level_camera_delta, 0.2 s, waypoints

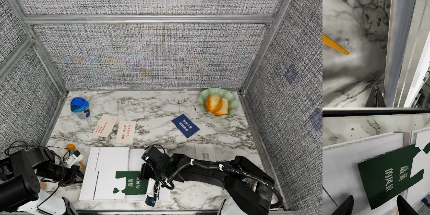R -66 824 281, -49 87 7, -86 -50 12, 64. L -348 857 286, 64 77 1, 77 -64 3, 0. Camera 888, 0 77 64, 100 0 0

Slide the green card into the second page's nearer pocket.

R500499500500500501499 L500500500
